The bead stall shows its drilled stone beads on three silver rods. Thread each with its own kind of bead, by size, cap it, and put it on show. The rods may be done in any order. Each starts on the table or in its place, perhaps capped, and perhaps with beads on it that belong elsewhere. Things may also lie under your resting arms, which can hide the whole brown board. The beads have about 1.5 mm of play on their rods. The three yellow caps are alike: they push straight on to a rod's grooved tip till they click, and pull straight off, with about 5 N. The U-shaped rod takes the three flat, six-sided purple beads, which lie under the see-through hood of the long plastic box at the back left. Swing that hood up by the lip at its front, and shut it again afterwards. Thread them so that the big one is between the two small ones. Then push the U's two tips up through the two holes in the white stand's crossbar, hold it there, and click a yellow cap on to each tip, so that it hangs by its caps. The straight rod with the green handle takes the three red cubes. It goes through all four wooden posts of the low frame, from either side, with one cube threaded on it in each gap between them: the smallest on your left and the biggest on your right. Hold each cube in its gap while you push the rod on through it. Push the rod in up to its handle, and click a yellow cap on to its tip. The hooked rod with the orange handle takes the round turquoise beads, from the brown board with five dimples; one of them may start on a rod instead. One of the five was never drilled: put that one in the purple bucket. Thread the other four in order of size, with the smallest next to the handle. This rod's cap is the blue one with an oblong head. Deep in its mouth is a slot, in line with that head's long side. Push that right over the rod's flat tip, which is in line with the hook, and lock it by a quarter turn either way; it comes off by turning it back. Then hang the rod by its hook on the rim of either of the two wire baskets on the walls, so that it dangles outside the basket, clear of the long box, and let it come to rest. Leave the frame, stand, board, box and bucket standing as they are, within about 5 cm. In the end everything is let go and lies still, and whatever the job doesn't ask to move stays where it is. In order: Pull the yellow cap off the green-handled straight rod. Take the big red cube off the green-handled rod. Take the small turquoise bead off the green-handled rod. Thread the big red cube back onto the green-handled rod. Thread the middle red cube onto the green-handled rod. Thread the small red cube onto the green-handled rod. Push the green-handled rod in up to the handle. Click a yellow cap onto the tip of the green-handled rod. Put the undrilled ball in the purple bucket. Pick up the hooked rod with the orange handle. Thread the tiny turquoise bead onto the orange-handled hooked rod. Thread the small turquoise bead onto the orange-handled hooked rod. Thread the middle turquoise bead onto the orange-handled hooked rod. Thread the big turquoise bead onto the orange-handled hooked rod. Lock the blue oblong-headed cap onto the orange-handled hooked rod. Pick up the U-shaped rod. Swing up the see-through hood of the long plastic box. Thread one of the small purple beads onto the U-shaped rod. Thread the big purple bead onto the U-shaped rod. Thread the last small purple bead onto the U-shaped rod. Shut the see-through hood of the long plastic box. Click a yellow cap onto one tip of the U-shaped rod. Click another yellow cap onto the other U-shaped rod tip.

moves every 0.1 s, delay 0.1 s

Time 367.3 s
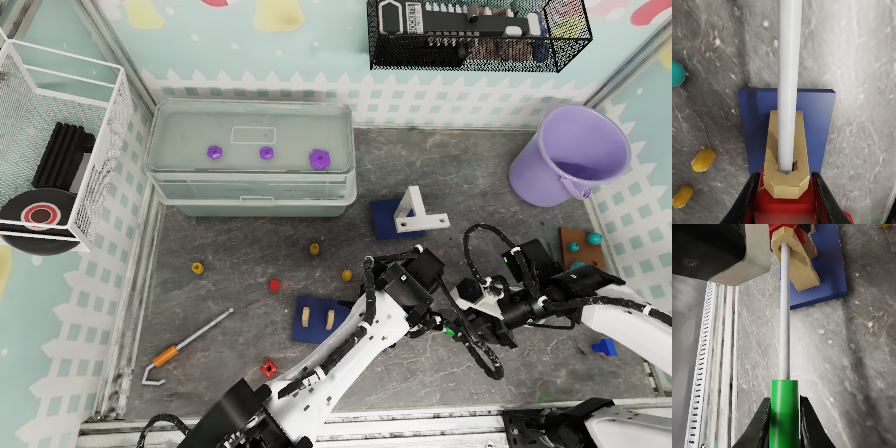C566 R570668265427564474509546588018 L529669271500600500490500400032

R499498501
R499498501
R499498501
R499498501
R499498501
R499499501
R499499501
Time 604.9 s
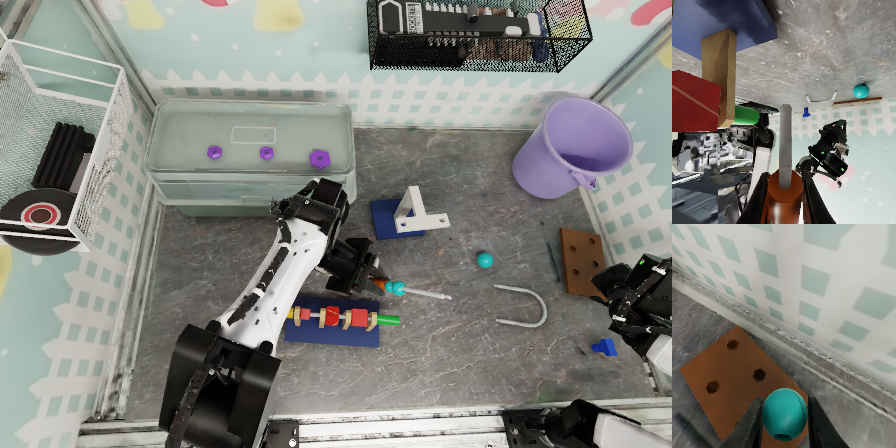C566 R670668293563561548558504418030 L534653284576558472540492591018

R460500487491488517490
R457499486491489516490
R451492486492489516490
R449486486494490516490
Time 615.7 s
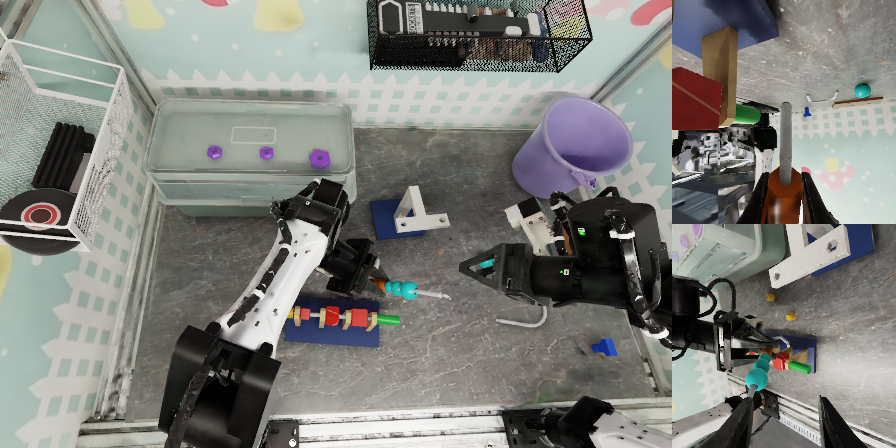C566 R563625285441575529577563492046 L534653284576558471540492591018

R520513510517480498509
R520514511517480499509
R522517512516481498505
R523520512516481498500
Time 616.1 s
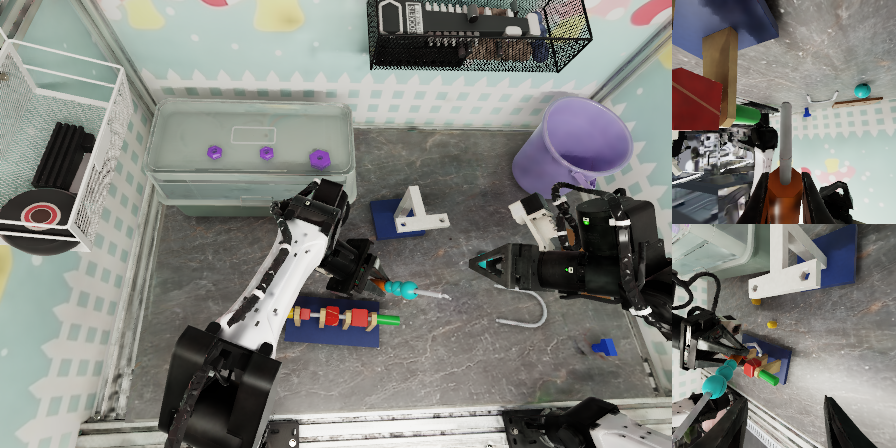C566 R573634291441574531580558514054 L534653284576558471540492591018

R522519512517481498500
R524524513516481498500
R515515508512484500500
R514516508512484500500
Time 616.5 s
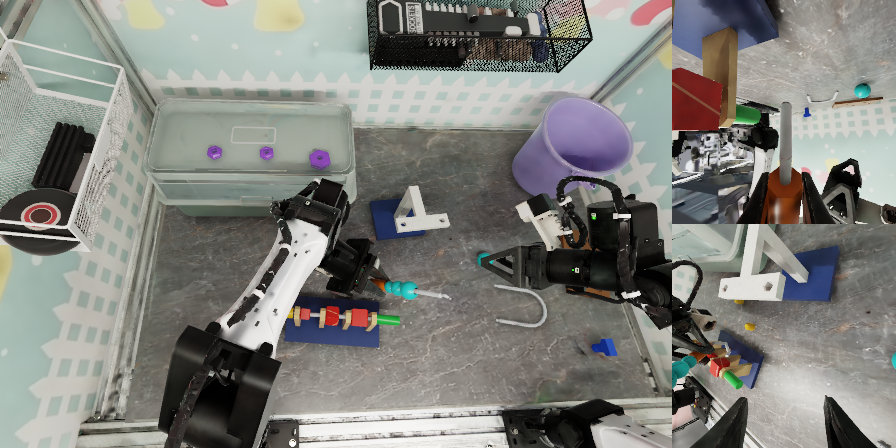C566 R583642295440573533580552531054 L534653284576558471540492591018

R516519508512483500500
R523527510513483499500
R515521507509486499500
R514520506510485500500
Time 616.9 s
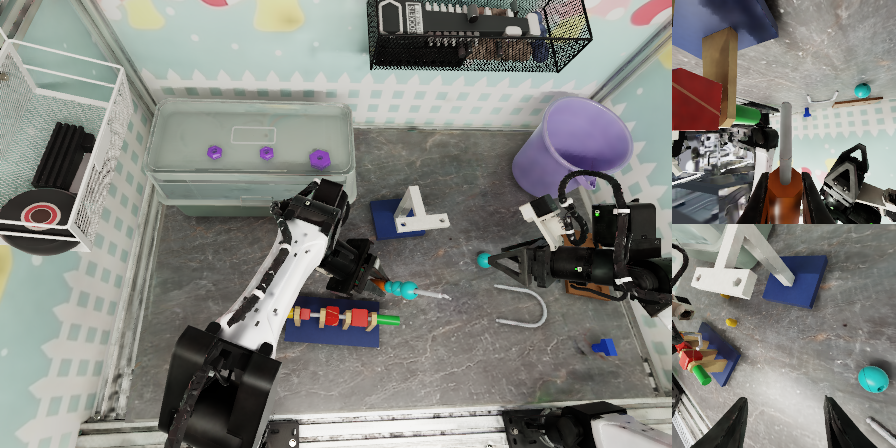C566 R590649299439572534578545544054 L534653284576558471540492591018

R516519507512483500500
R521525508513483500500
R524530507513483499500
R522530505515481499500
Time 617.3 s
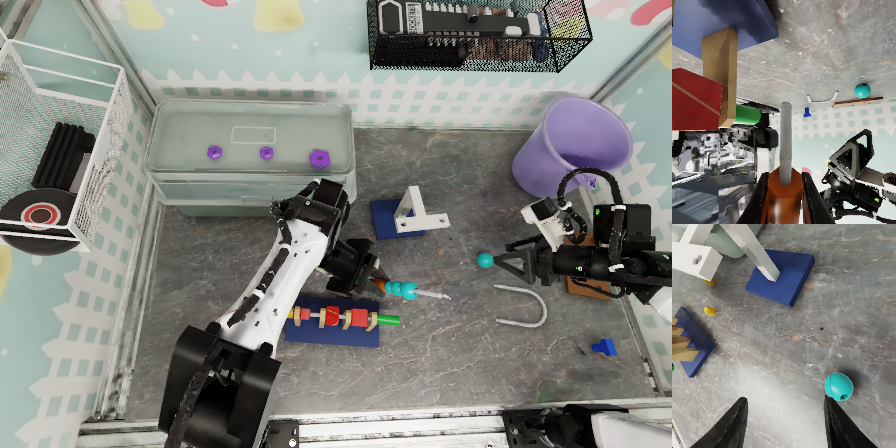C566 R597656303438571535574538555054 L534653284576558471540492591018

R517523504515482500500
R516523502516481499500
R514521501516480500500
R511518499514482500500
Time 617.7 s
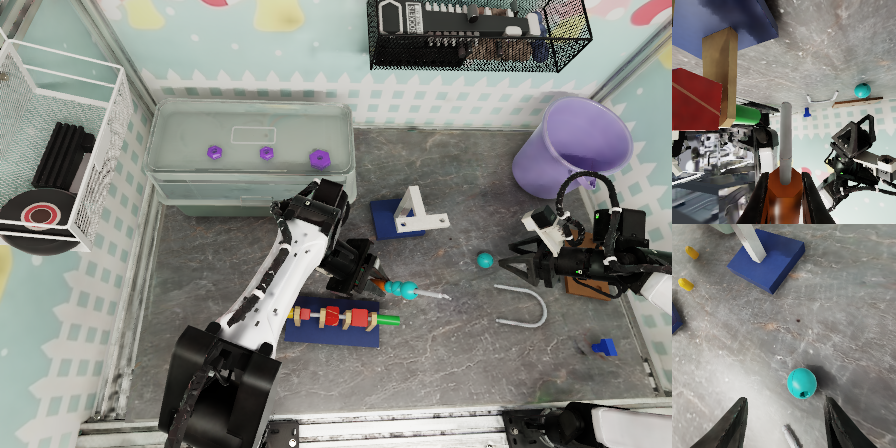C566 R605665306437570535568527568054 L534653284576558471540492591018

R509516496513483501500
R505512493513484501500
R504511492512485502500
R501509492509488503500
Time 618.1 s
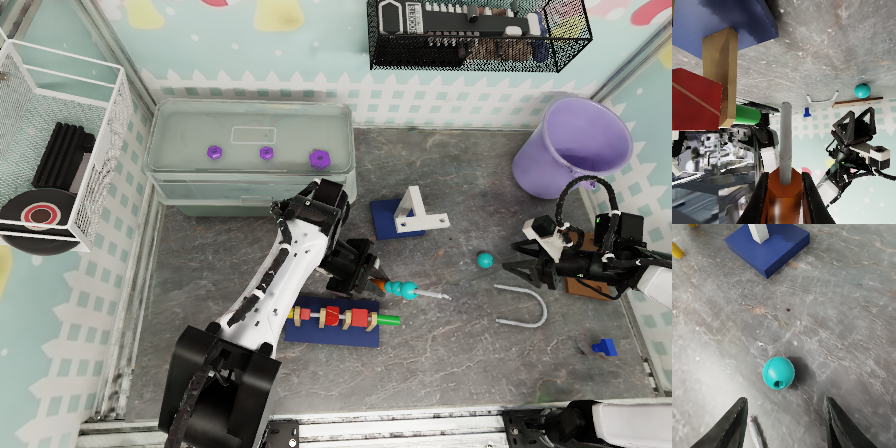C566 R611672307435568535557512582054 L534653284576558471540492591018

R496508492506490504500
R492506492504492504500
R490507492503493505500
R489507492502493505500
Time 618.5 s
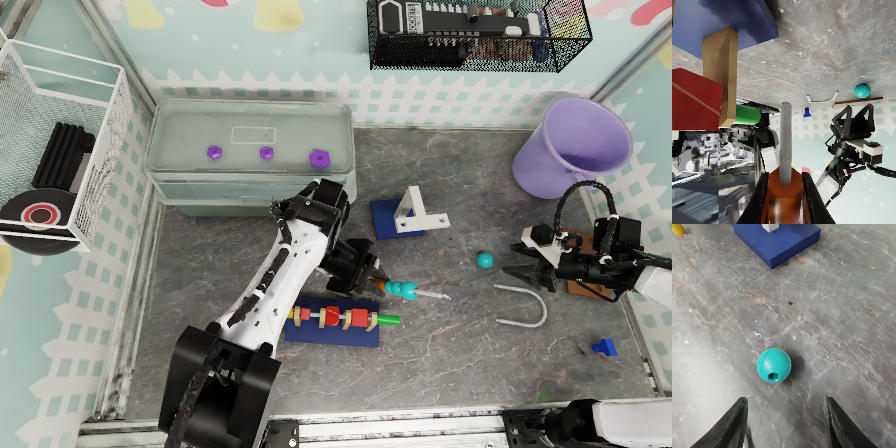C566 R612674307435567535550504586054 L534653284576558471540492591018

R488508492502493506500
R489507493501494506500
R489505492500495506500
R490502492499496506500
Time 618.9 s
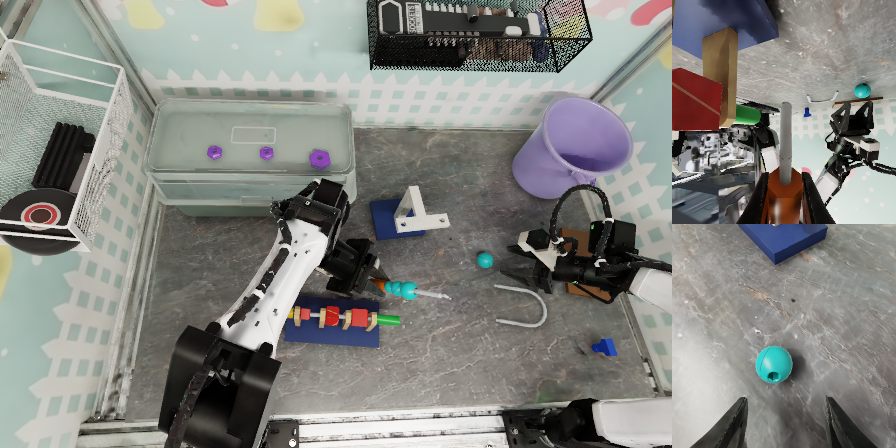C566 R611677307434566535547499588054 L534653284576558471540492591018

R490500492498497506500
R491500492498497507500
R491500491497497507500
R491500491497498507500
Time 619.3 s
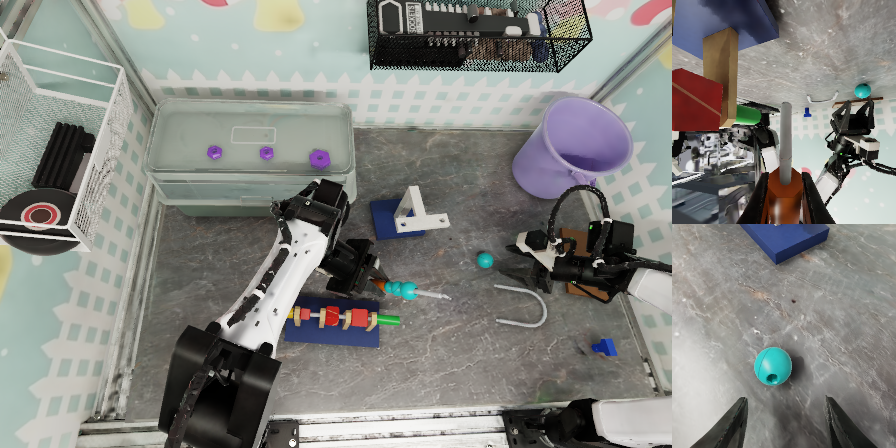C566 R611677307434566536545498589054 L534653284576558471540492591018

R492500492497498506500
R494500493497499505500
R497500496498499503500
R499500498
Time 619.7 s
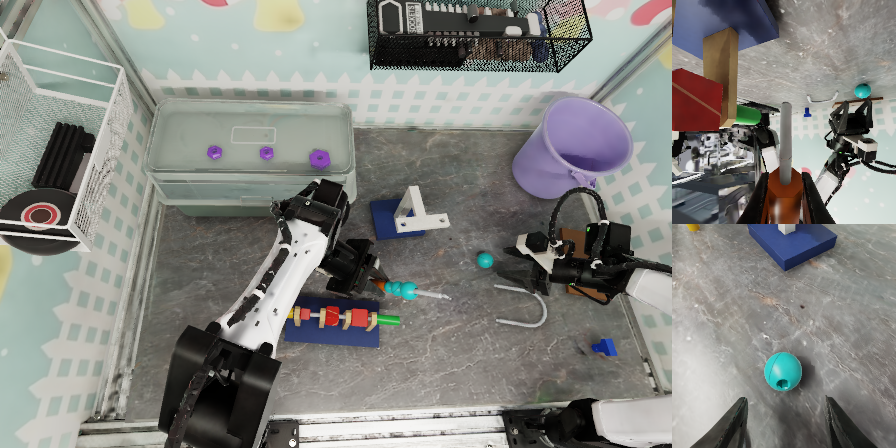C566 R609677305430563534544501590054 L534653284576558471540492591018

hold
hold
hold
hold
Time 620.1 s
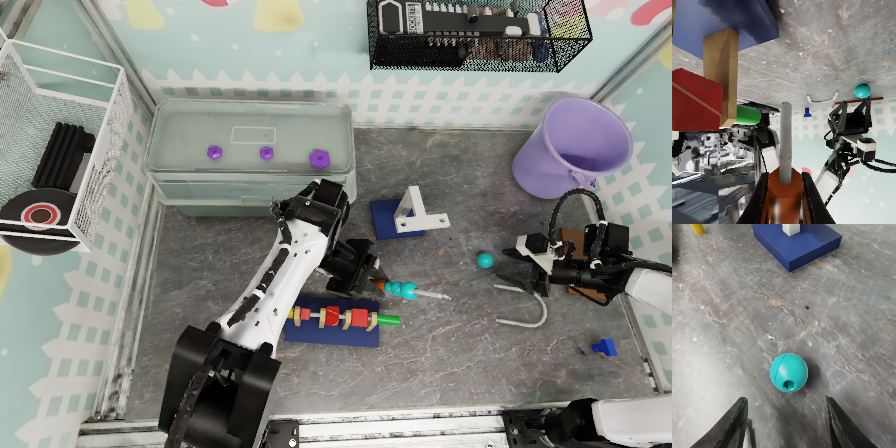C566 R608677305429562532543503590054 L534653284576558471540492591018

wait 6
R495505505499501496500
R490509507498501494500
R488512508498502493500
R491513508498503493500
R498511506498505494500
R500512504498505495500
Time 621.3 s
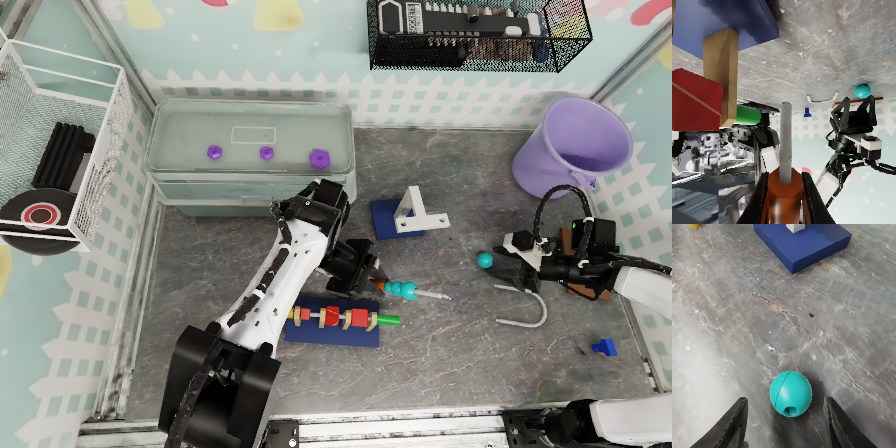C566 R604679307431566531542501591054 L534653284576558471540492591018

R499513503498504496500
R497513502497503496500
R496513502497503496500
R496512502498503496500
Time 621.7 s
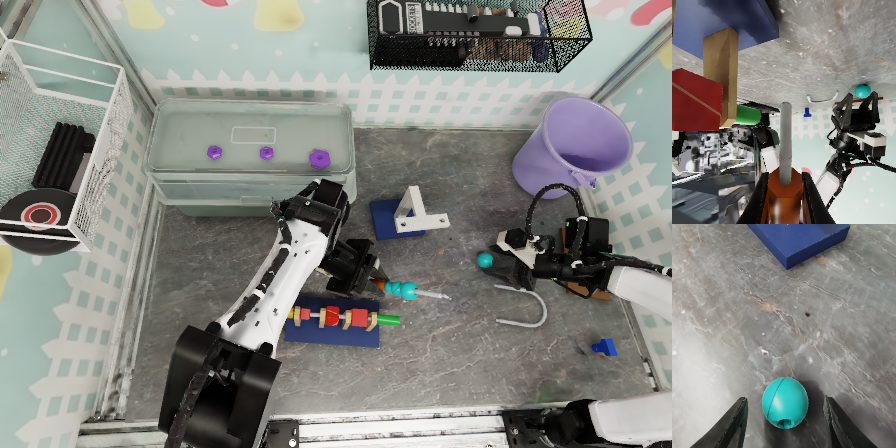C566 R603681308434568531543501590054 L534653284576558471540492591018

R497511502499503497500
R499509501499503497500
R501508499499503498500
R502507499499502498500
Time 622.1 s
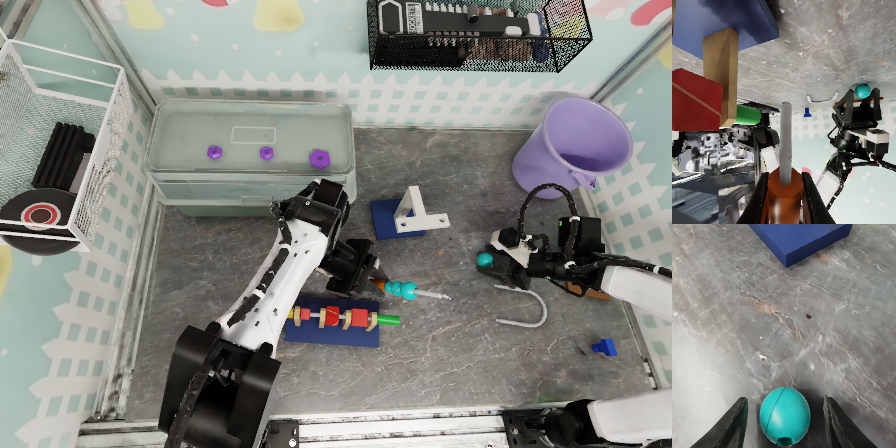C566 R601683309435569531544501590054 L534653284576558471540492591018

R502506498
R502506498
R502506498
R501505498
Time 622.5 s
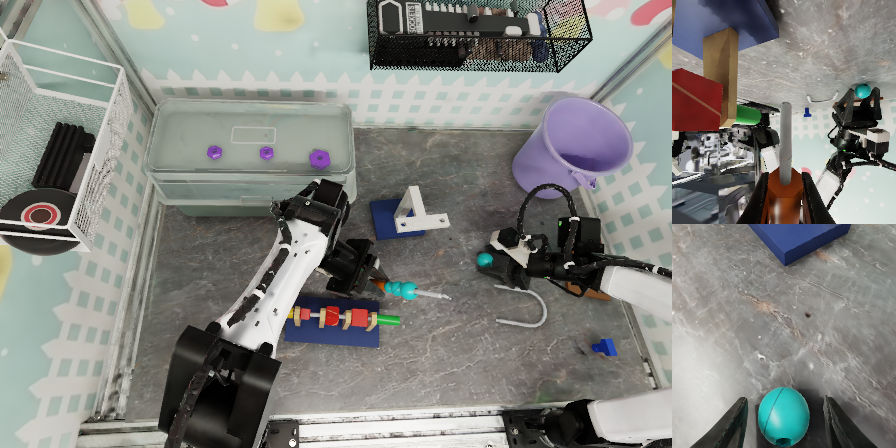C566 R602683309435569532544500590054 L534653284576558471540492591018

R501504499
R500501500
hold
hold
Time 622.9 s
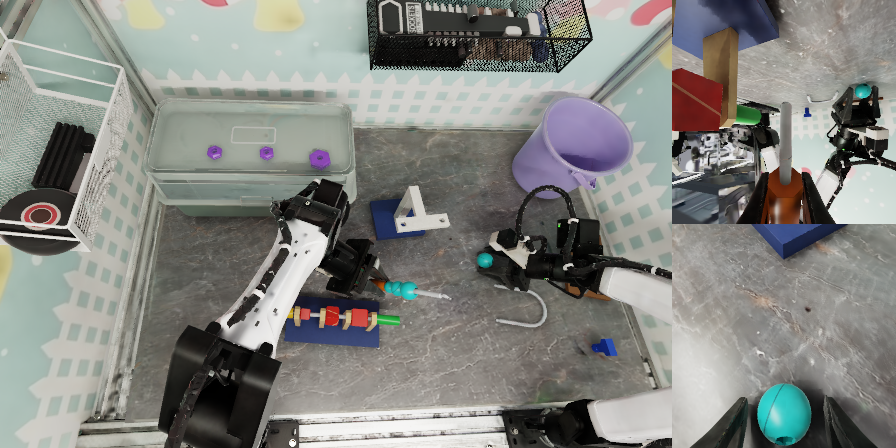C566 R602684309437570532545501589054 L534653284576558471540492591018

hold
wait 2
R500500500500500500460
R500500500500500500460
R500500500500500500464
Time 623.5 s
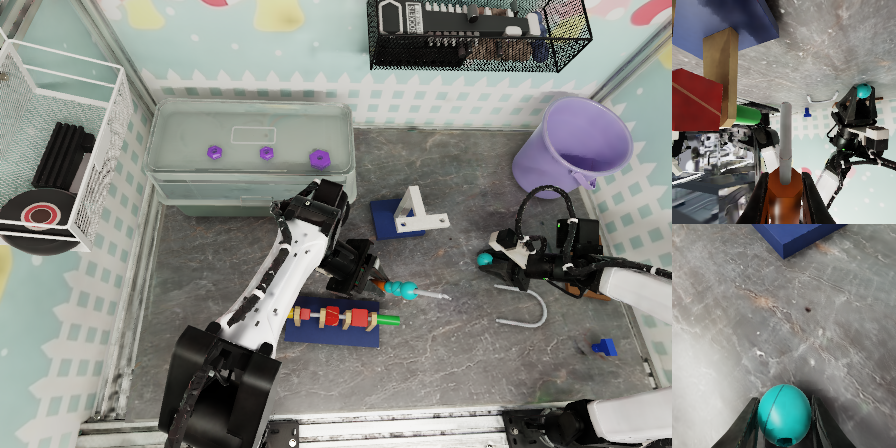C566 R602684309437571532545501589036 L534653284576558471540492591018

R500500500500500500466
R500500500500500500465
R500500500500500500466
R500484500
R500469500
R498463498504495498490
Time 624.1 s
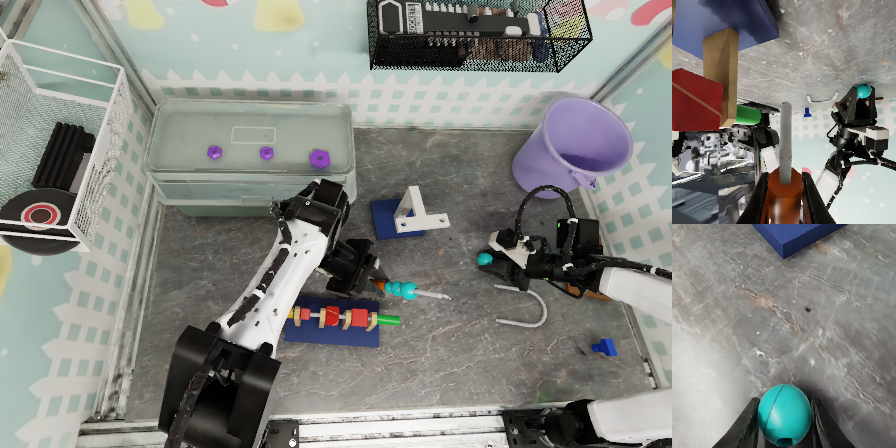C566 R602684308437571531546502589035 L534653284576558471540492591018

R496459500510490495490
R491461495515485493490
R486464488516481491490
R481461481517480490490
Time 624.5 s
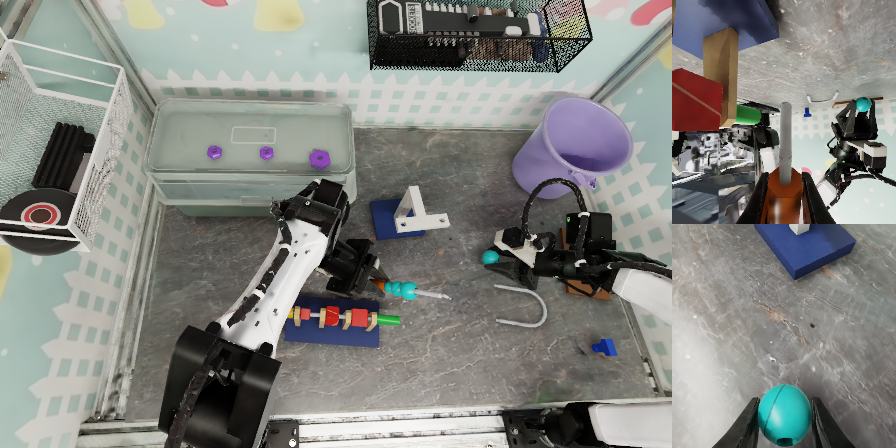C566 R600675307437571530538494592035 L534653284576558471540492591018

R478457477518479490490
R474453472518480490490
R472453467518480489490
R469452464517481489490
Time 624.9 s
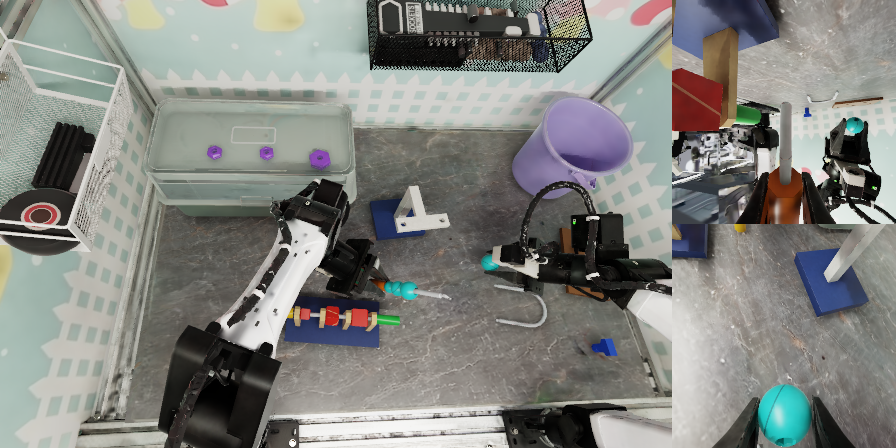C566 R592662300437572530517475595035 L534653284576558471540492591018

R469452462516481489490
R469450464515482489490
R470446467516483489490
R470444469517484490490
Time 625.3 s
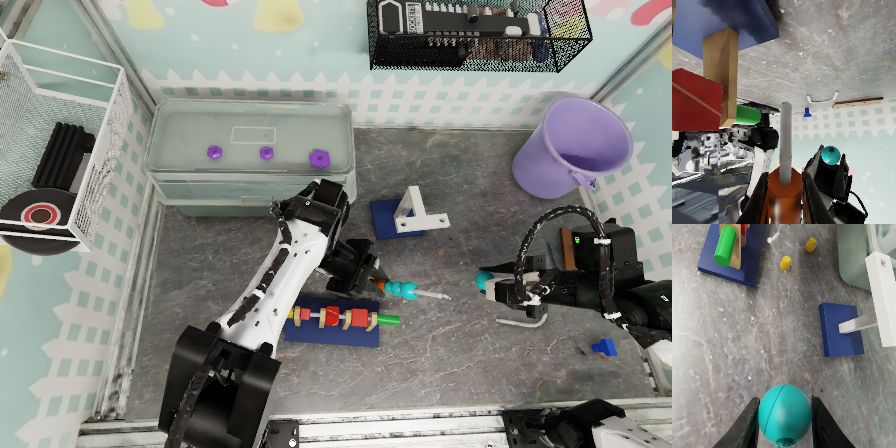C566 R579648287437573527492460591035 L534653284576558471540492591018

R472445469517484490490
R475447473517485489490
R478449477517486489490
R482451483518486489490
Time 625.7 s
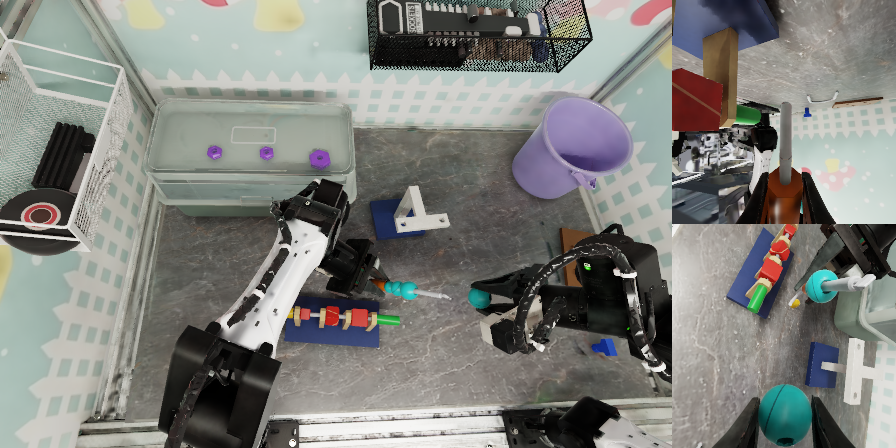C566 R567631276438574526470447579035 L534653284576558471540492591018

R485454487518486489490
R489460495517486489490
R491463500517486490490
R496477504512491492490
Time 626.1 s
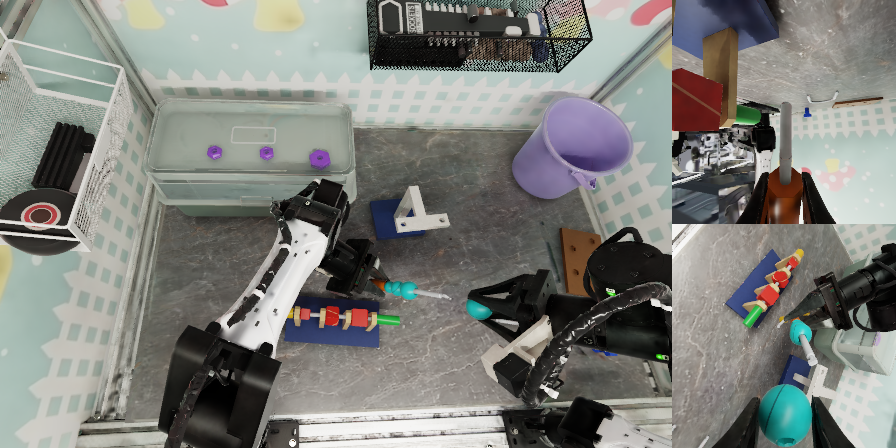C566 R559618271440575527452439563035 L534653284576558471540492591018

R498489504509495495490
R500498504506498497490
R498500505505499499490
R496501506504499500490
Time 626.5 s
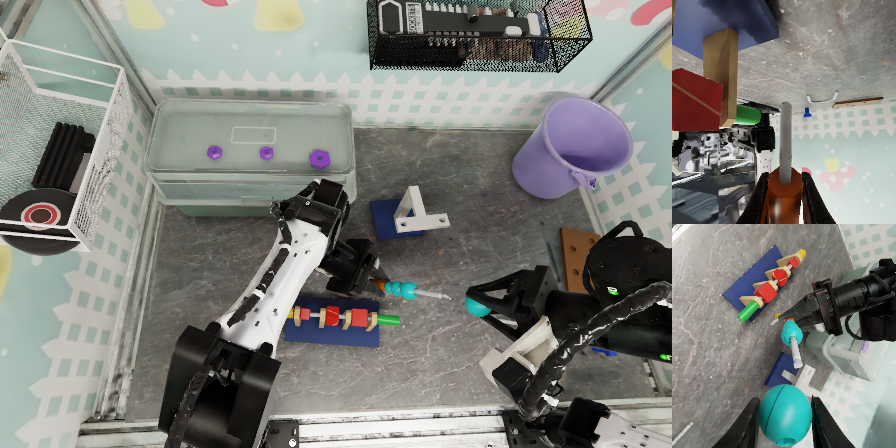C566 R558615271443577528445439557035 L534653284576558471540492591018

R495502507504500501490
R495498507504500502490
R496494506504500502490
R496491505505500503490
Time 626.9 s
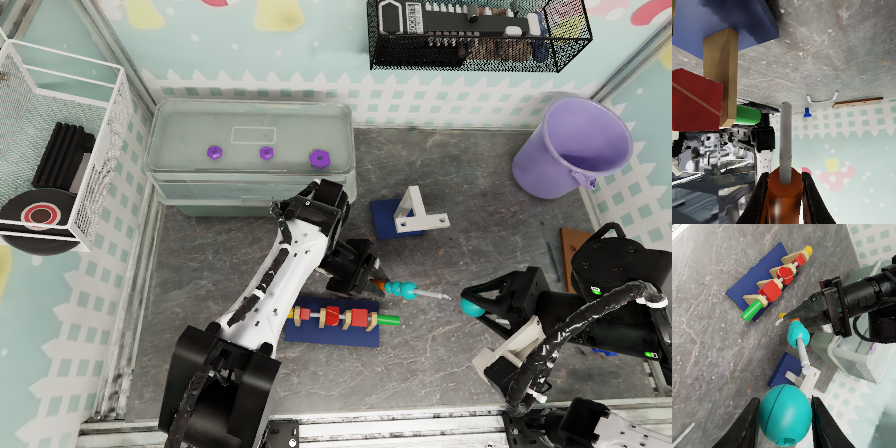C566 R557618272444578527444440557035 L534653284576558471540492591018

R497491505505500503490
R497490505505500503490
R498491504504500502490
R498492503504500502490
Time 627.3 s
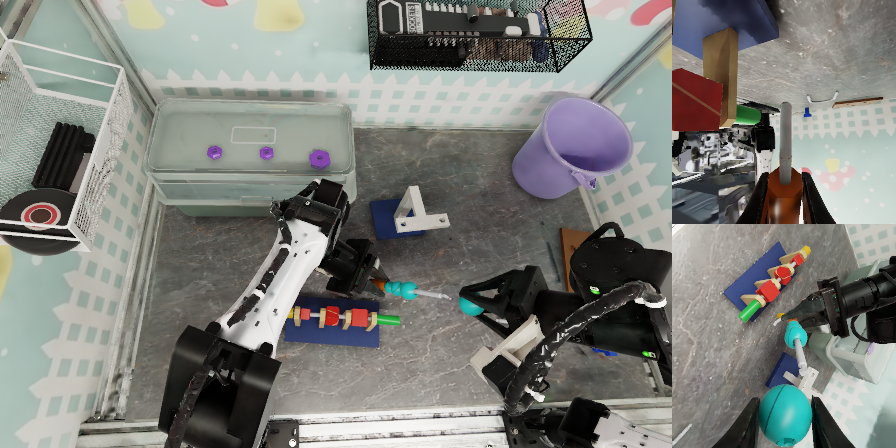C566 R557618272444578528444439556035 L534653284576558471540492591018

R499493502503499502490
R499493501502499502490
R500494500
R501495500
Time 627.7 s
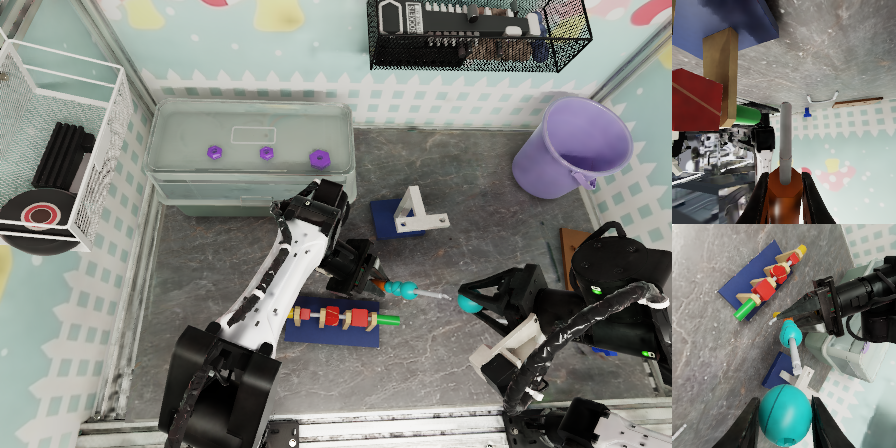C566 R556617273443577529445438555035 L534653284576558471540492591018

R501495500
R500495499
R499496498
R500498499
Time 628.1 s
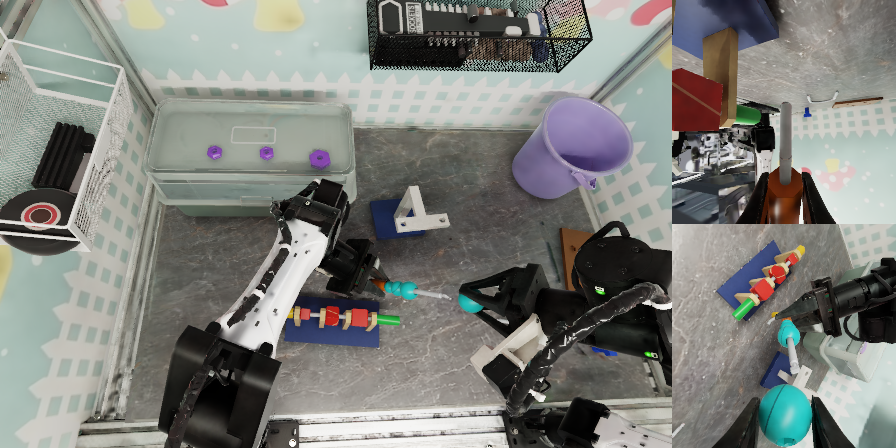C566 R556616273442576530445437554035 L534653284576558471540492591018

hold
hold
hold
hold
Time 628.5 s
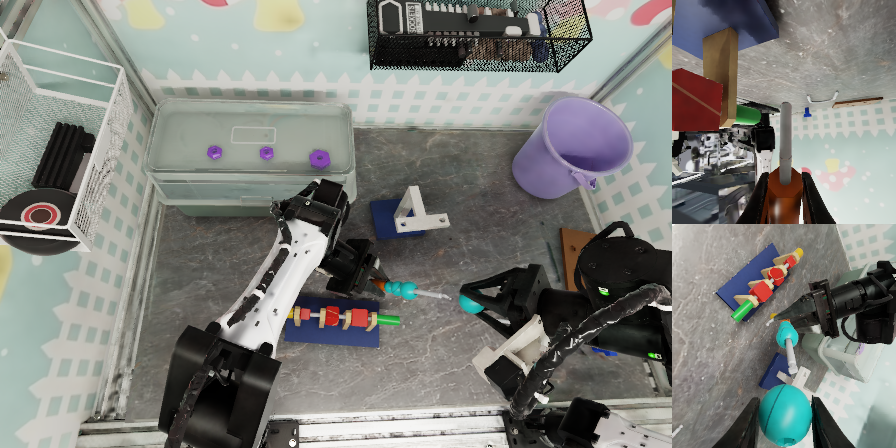C566 R556616273442576529445436554035 L534653284576558471540492591018

hold
R496500500500501497490
R493499500499502495490
R491499500499502493490
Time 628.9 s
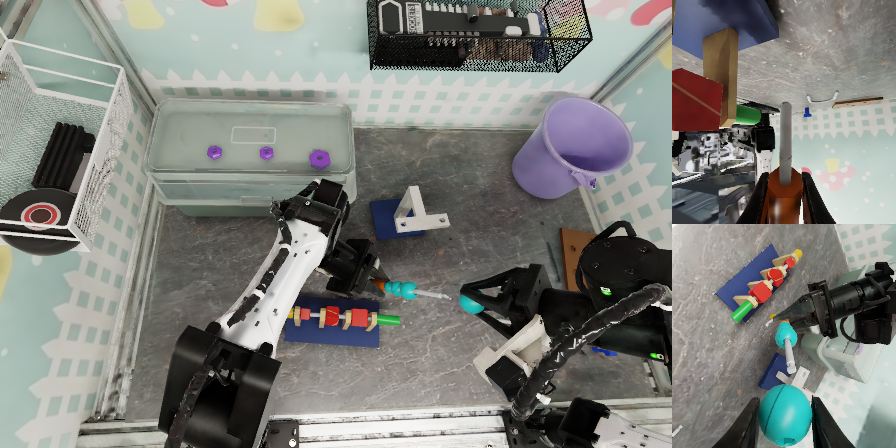C566 R556615272441575529445436554035 L534653284576558471540492591018

R492505500497503492490
R497510500497504492490
R499513502497504493490
R499514503498504495490
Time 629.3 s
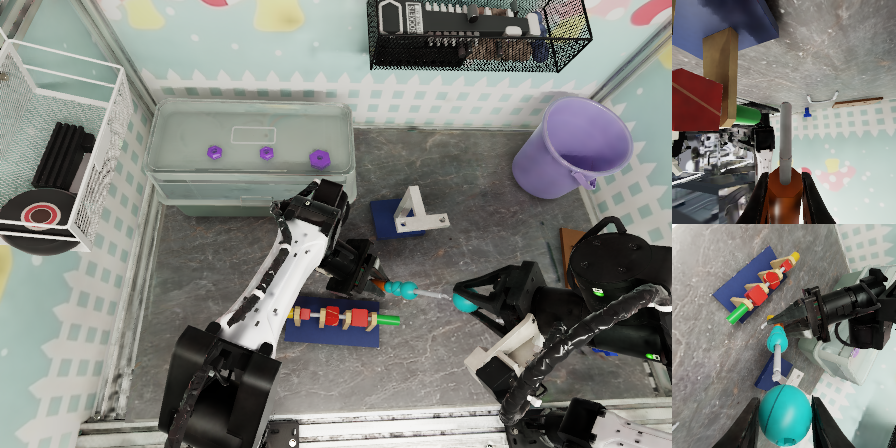C566 R552613272444577529443438553035 L534653284576558471540492591018

R498514504498503496490
R498512503499503496490
R498512502499502496490
R498511502499502497490
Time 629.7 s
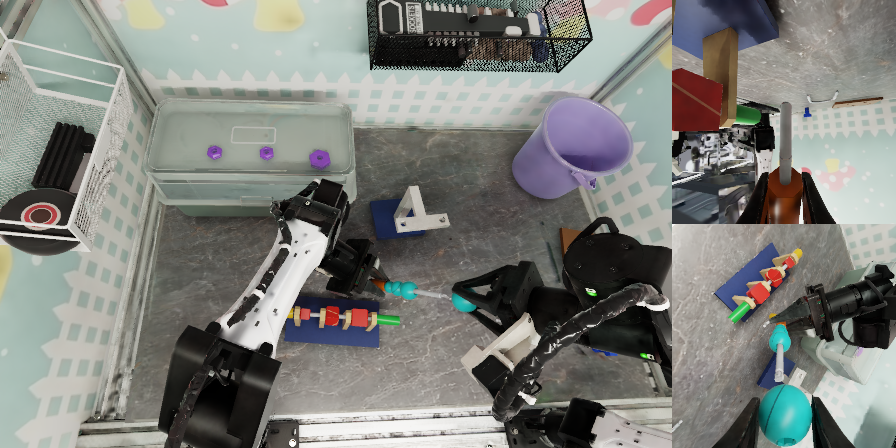C566 R552614273445578530442439554035 L534653284576558471540492591018

R499511502498502497490
R499511503498502497490
R499511502499502497490
R499510502499502497490
R500508501
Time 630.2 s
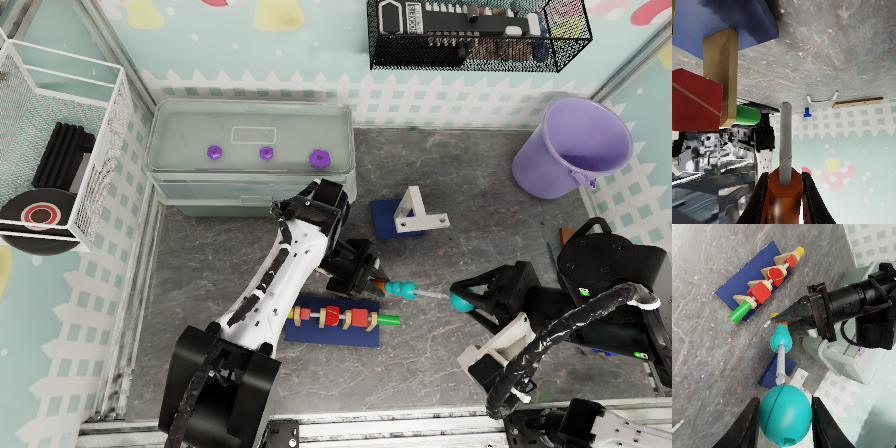C566 R552614273446579530442440555035 L534653284576558471540492591018

R500504501
R500502501
hold
hold
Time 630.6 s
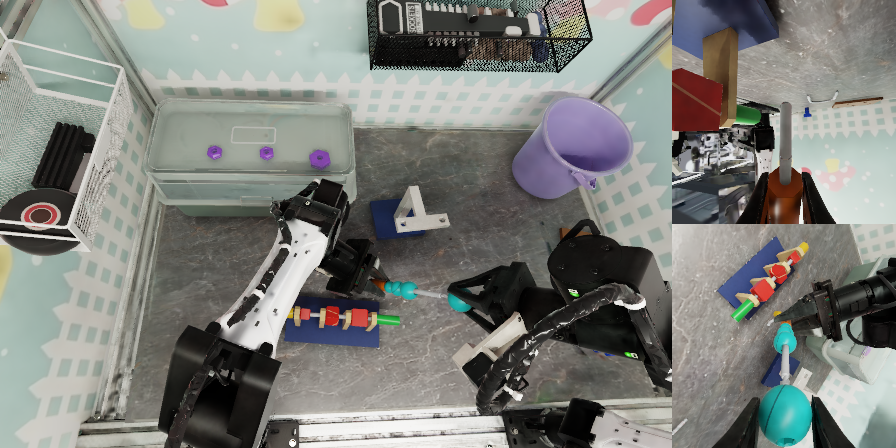C566 R552616273448580530442441556035 L534653284576558471540492591018

R498503501
R496505502
R496506502
R495505502
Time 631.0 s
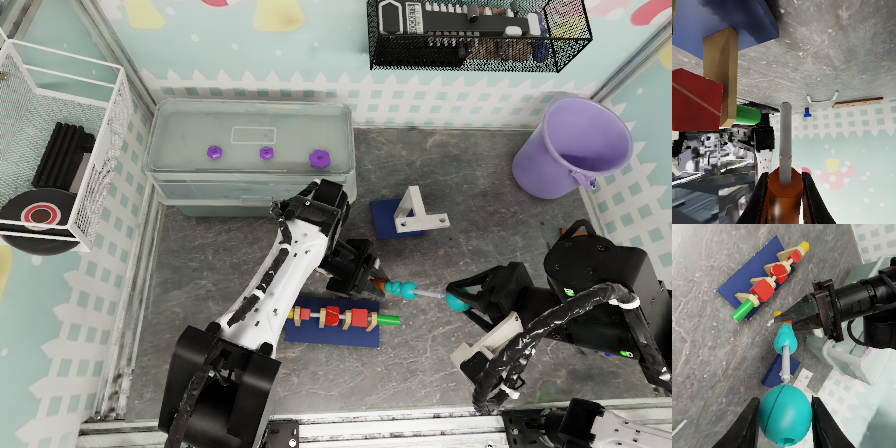C566 R552617274448580530442441556035 L534653284576558471540492591018

R495505502
R495505502
R496504501
R498502500
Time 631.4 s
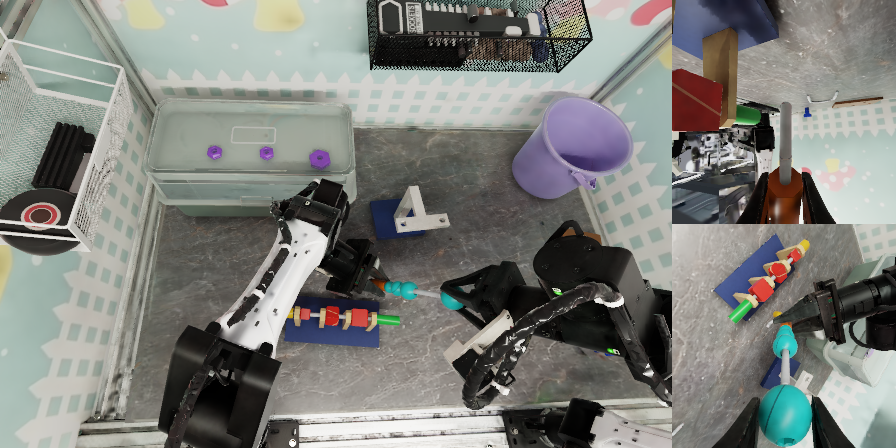C566 R550619274448580530442441556035 L534653284576558471540492591018

hold
hold
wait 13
R496505502
R491511504
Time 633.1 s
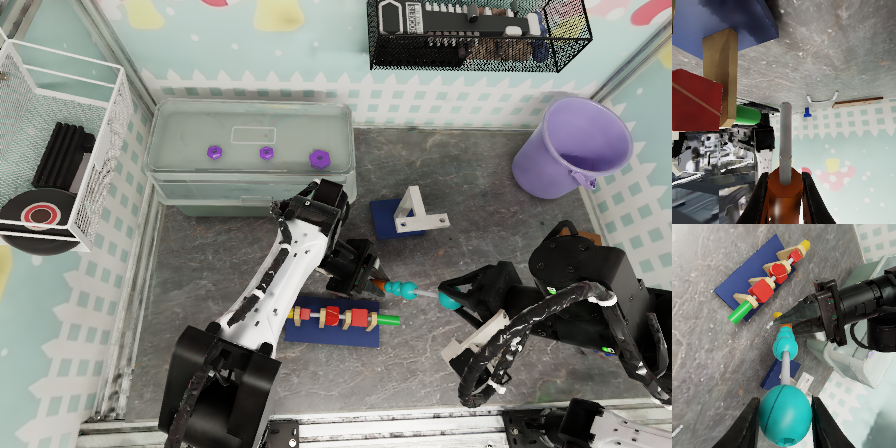C566 R550620275448580530442441556035 L534653284576558471540492591018

R488517507
R485520508
R484522509
R481525510 L503498499
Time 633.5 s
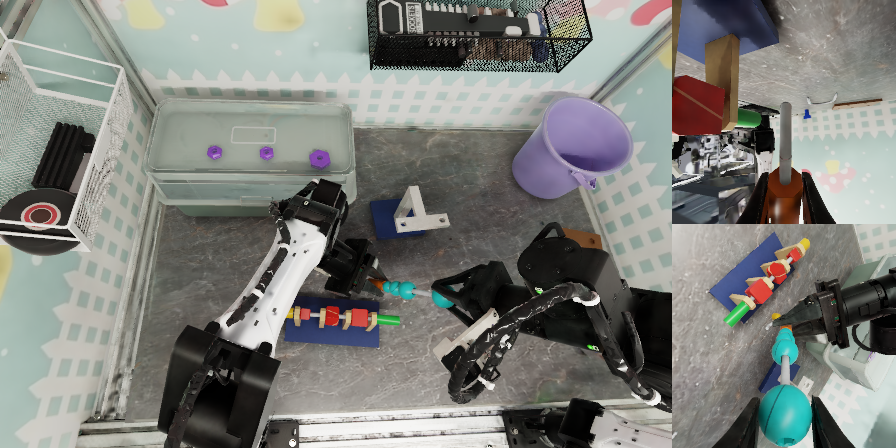C566 R548623276448579531442440555035 L533653284576559472540492591018

R484522508 L504497499
R486518506 L506495497499501497490
R488516504498499499516 L507494497499501497490
R488515503498499499516 L508494497499502496490
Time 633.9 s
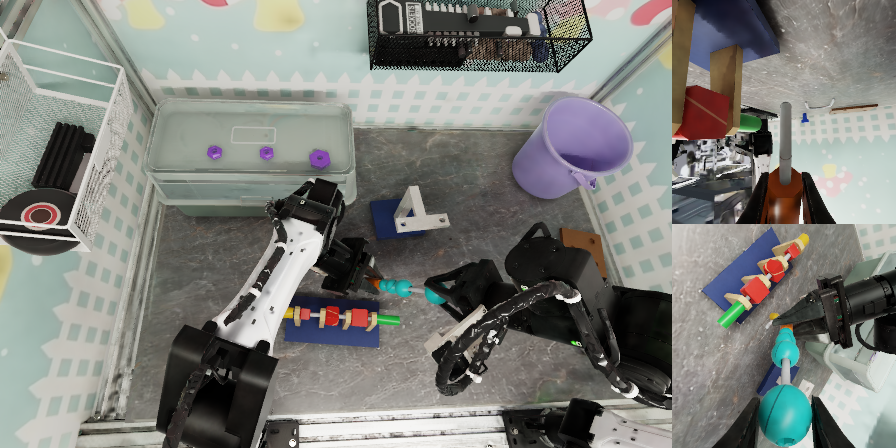C566 R547625277448579532443440555035 L532654285575561473539493592018

R488514503498499499515 L507494497499502496490
R494510502 L502498500
R499503502 L498500504
L497501504
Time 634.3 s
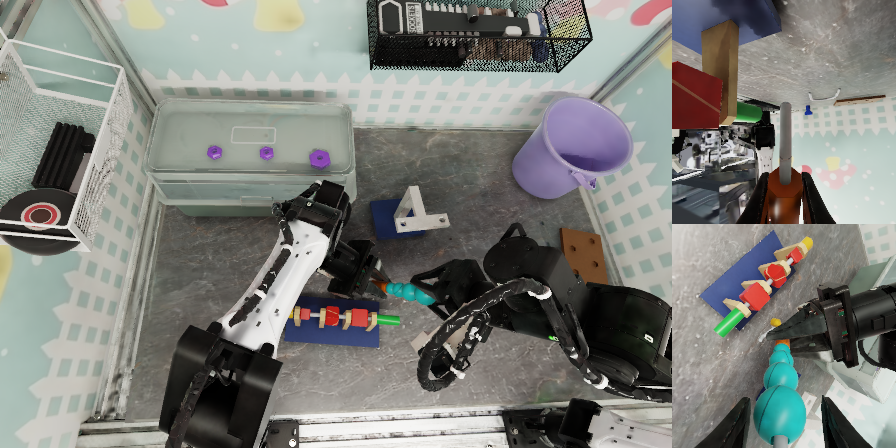C566 R543629278448580530442441555050 L535652283577557470541492591018

R511488495 L497502503
R520475491 L497503502
R527464486499501500500 L497504501
R530453483500501501500 L497504501
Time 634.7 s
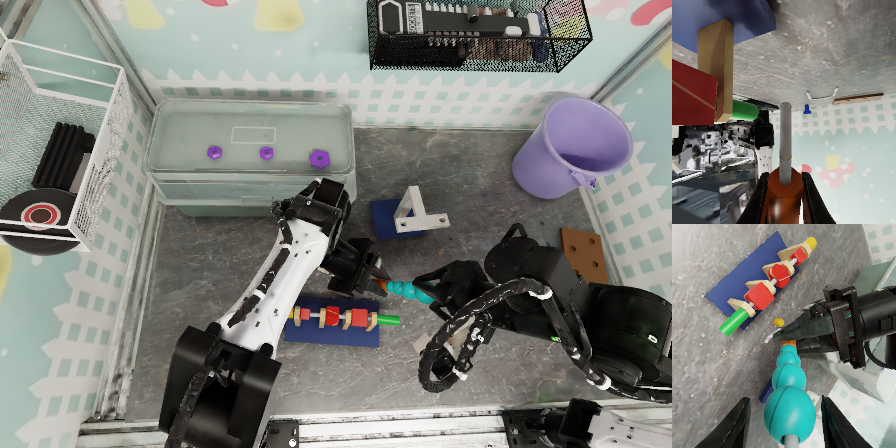C566 R545627277449581529441442556050 L535652284577557471541491591018

R527463485497509501500 L498504500
R523480488493516500500 L498504500
R520495491490523499500 L499503500
R520500495489527499500 L499503500
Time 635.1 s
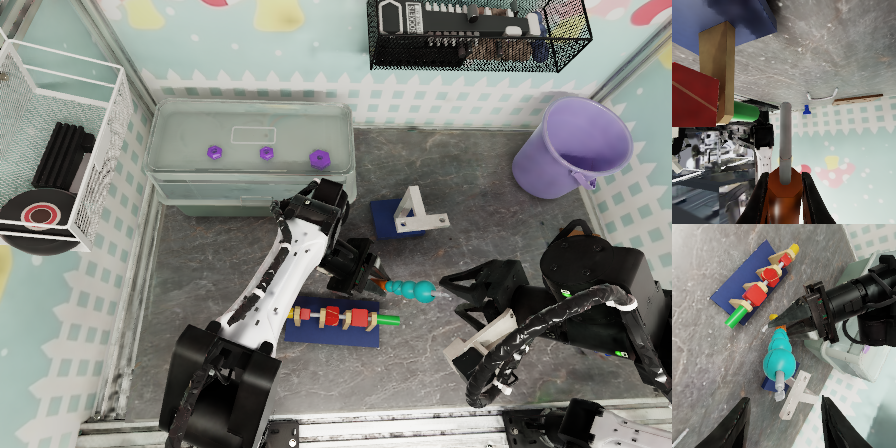C566 R550617274448579531448441562050 L534652284577557471540492591018

R521498496490528501500 L499502500
R522496498491530502500
R525497498491530502500
R527496497492530503500
